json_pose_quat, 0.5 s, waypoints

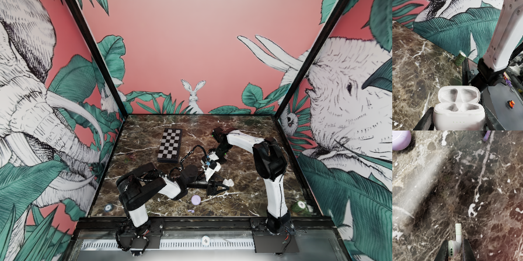R 297 -30 50, -32 45 -83, 83 56 -1, 14. L 154 -82 144, -4 -99 -11, -84 -3 55, 49. Camera -121 62 880, 63 -1 -77, -1 -100 1
{"right": {"position": [0.297, -0.030, 0.050], "rotation": [0.258, -0.451, -0.844, -0.129], "gripper": 0.014}, "left": {"position": [0.154, -0.082, 0.144], "rotation": [0.593, 0.650, -0.366, 0.304], "gripper": 0.049}}

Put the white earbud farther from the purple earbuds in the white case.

{"right": {"position": [0.333, -0.082, 0.113], "rotation": [0.156, -0.422, -0.887, -0.103], "gripper": 0.010}, "left": {"gripper": 0.007}}
